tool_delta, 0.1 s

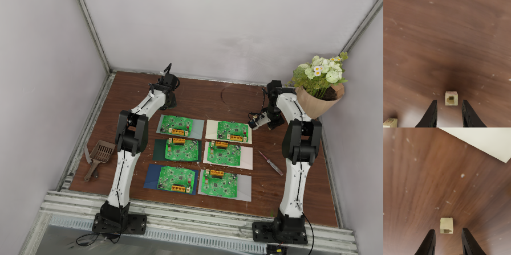R 398 929 608, 19 98 5, -28 1 96, 33. L -121 929 725, -11 89 45, 97 1 22, 32. Camera 959, 1 84 54, 100 -2 0

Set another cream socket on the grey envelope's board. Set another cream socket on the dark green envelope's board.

R500498510501500500501 L497501512500500500501
